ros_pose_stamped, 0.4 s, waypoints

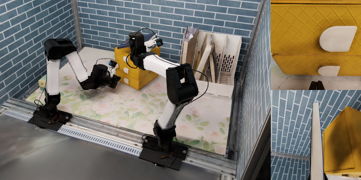R 325 -62 333, 96 25 -15, -5 -37 -93, 8. L 348 82 71, 90 -29 -33, -30 -95 1, 0. Camera -777 -466 919, 75 29 -60, 36 -93 0
right_pose: {position: {x: 0.3254, y: -0.0621, z: 0.3326}, orientation: {x: -0.673, y: 0.350, z: -0.482, w: 0.438}}
right_gripper: {position: 0.0084}
left_pose: {position: {x: 0.3483, y: 0.0817, z: 0.0715}, orientation: {x: 0.807, y: -0.123, z: 0.571, w: 0.091}}
left_gripper: {position: 0.0000}

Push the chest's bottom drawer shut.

right_pose: {position: {x: 0.3429, y: -0.0214, z: 0.3094}, orientation: {x: -0.578, y: 0.437, z: -0.487, w: 0.488}}
right_gripper: {position: 0.0000}
left_pose: {position: {x: 0.3408, y: 0.1432, z: 0.0899}, orientation: {x: 0.830, y: -0.107, z: 0.543, w: 0.070}}
left_gripper: {position: 0.0318}
